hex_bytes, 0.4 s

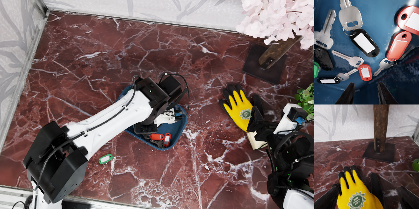R 353 651 181, 5 32 94, 99 9 -9, 88. L -46 719 161, -17 99 -2, 10 -1 -100, 34. Camera 766, 1 95 30, 100 -1 0

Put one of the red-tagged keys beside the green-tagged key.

8008008008008008000007FA7FB8058017FE7EE9DB
